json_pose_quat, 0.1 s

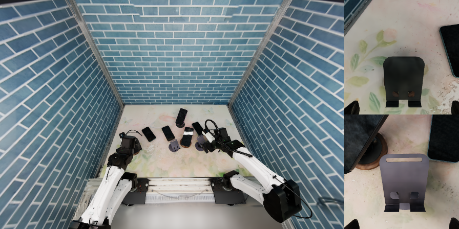R 242 -201 118, 46 30 -84, 54 -84 0, 91. L 208 335 150, 62 28 -74, 45 -89 3, 93. Camera -115 51 871, 64 -1 -77, -1 -100 0
{"right": {"position": [0.242, -0.201, 0.118], "rotation": [0.080, -0.919, -0.270, -0.274], "gripper": 0.091}, "left": {"position": [0.208, 0.335, 0.150], "rotation": [0.068, -0.905, -0.220, -0.357], "gripper": 0.093}}

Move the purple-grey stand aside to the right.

{"right": {"position": [0.251, -0.197, 0.127], "rotation": [0.089, -0.911, -0.267, -0.302]}, "left": {"position": [0.207, 0.335, 0.149]}}
